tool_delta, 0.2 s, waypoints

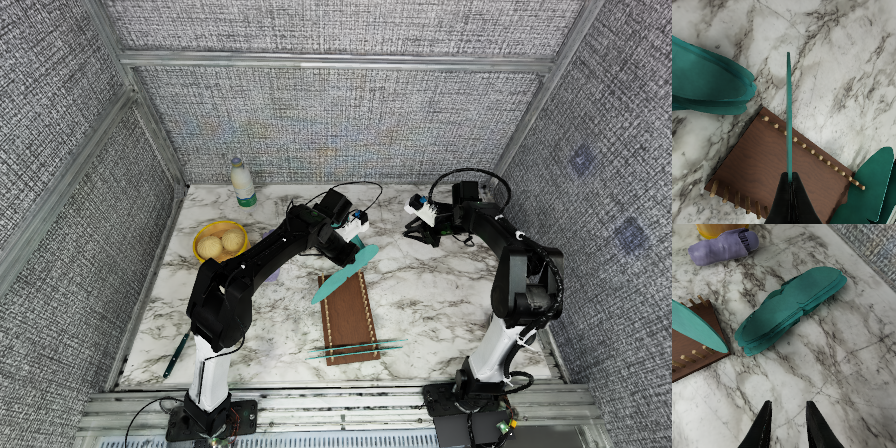R 231 754 564, -72 63 29, 38 1 93, 25. L 59 753 462, 50 86 10, 65 -29 -70, 2. Camera 896, 2 79 61, 100 -3 0

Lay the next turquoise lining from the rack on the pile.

R499497500500500500501 L544447499491517451498
